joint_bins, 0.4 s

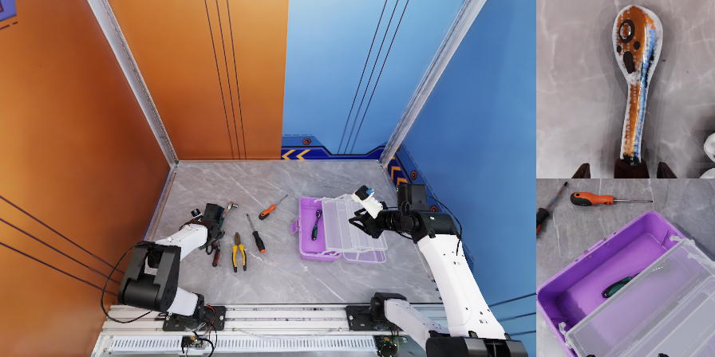R joints -3 60 63 -61 -33 -39, 248 -229 245, 49 51 -71, 72 -70 -1, 35. L joints -10 85 38 -25 -18 -42, 285 311 26, 34 26 -90, 58 -81 -2, 38. Camera -126 57 880, 65 0 -76, 0 -100 0

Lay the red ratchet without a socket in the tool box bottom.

128 128 128 128 128 128 97 128 132 125 134 127 128 104
